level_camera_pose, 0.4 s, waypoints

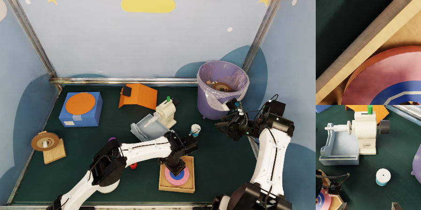R 266 606 420, -58 57 58, 71 0 70, 42. L 83 861 336, 5 100 4, 65 -1 -76, 61. Camera 882, 1 76 64, 100 -2 0
R567652355442557558571500570042 L521715334505600504565499424061

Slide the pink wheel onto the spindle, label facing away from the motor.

L521715335505600504565499424062
